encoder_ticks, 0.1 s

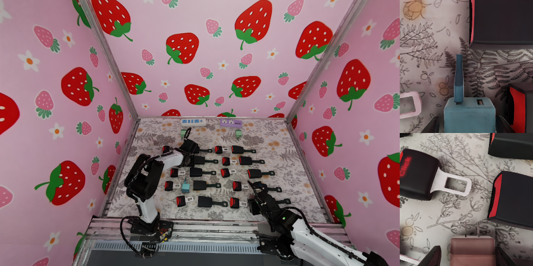R joints 45 49 13 -18 16 22, 187 -187 29, 60 20 -77, 30 -95 -1, 52. L joints -21 103 59 -25 -10 -25, 363 200 19, 38 4 -92, 10 -99 0, 55. Camera -108 49 903, 62 9 -78, 13 -99 -1
2558,2604,2193,1845,2233,2293,52,1809,3224,2714,1764,1932,1769,55

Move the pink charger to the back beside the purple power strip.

2559,2606,2188,1833,2232,2293,52,1810,3224,2713,1767,1928,1766,55
